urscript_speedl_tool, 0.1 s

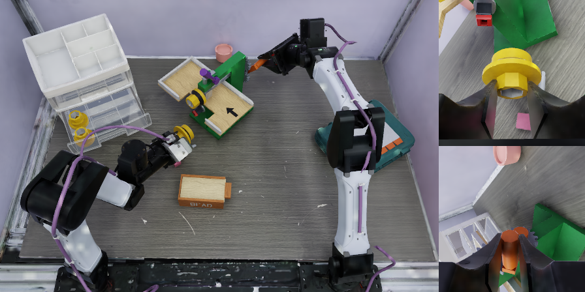R 139 820 758, -44 61 65, 45 78 -43, 18. L -111 894 525, 64 20 74, 57 53 -63, 33. Camera 980, 0 87 49, 100 0 0

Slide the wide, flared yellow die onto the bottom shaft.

speedl(in_tool([0.000, 0.000, 0.000, 0.00, 0.00, 0.00]), a=5) # right
rq_move(240) # right
speedl(in_tool([0.028, -0.038, 0.045, 0.09, 0.10, 0.02]), a=5) # left
rq_move(196) # left
